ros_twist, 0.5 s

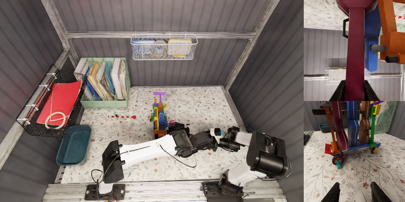R 245 -224 108, 34 93 -15, 94 -35 -1, 46. L 249 -46 256, 88 11 -46, -13 99 -1, 24. Camera -107 67 894, 63 -1 -78, -2 -100 0

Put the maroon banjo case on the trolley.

right_twist: {linear: {x: 0.000, y: 0.000, z: 0.000}, angular: {x: 0.00, y: 0.00, z: 0.00}}
right_gripper: {position: 0.046}
left_twist: {linear: {x: 0.000, y: 0.054, z: -0.006}, angular: {x: 0.00, y: 0.00, z: 0.00}}
left_gripper: {position: 0.000}
